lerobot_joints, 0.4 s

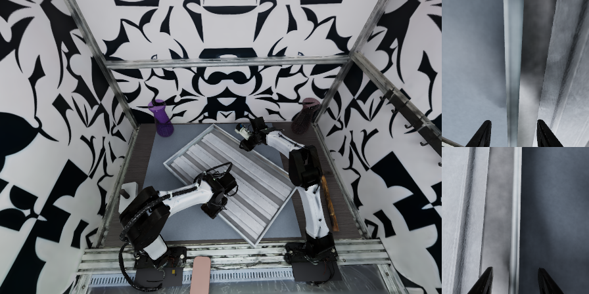R joints 18 138 112 -34 -16 -26, 543 -81 36, 38 40 -83, 74 -67 1, 43. L joints -51 95 59 -51 0 -98, 173 84 40, -1 -3 -100, 73 -68 1, 43. Camera -101 72 880, 60 -2 -80, -3 -100 0
{"right_j1.pos": 17.9, "right_j2.pos": 138.1, "right_j3.pos": 112.0, "right_j4.pos": -33.7, "right_j5.pos": -15.9, "right_j6.pos": -25.5, "right_grip.pos": 47, "left_j1.pos": -50.9, "left_j2.pos": 95.3, "left_j3.pos": 58.9, "left_j4.pos": -51.5, "left_j5.pos": 0.4, "left_j6.pos": -97.7, "left_grip.pos": 47}

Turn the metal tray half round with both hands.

{"right_j1.pos": 18.0, "right_j2.pos": 136.7, "right_j3.pos": 117.5, "right_j4.pos": -41.1, "right_j5.pos": -15.5, "right_j6.pos": -23.8, "right_grip.pos": 81, "left_j1.pos": -50.9, "left_j2.pos": 92.7, "left_j3.pos": 63.6, "left_j4.pos": -59.7, "left_j5.pos": -1.4, "left_j6.pos": -97.0, "left_grip.pos": 81}
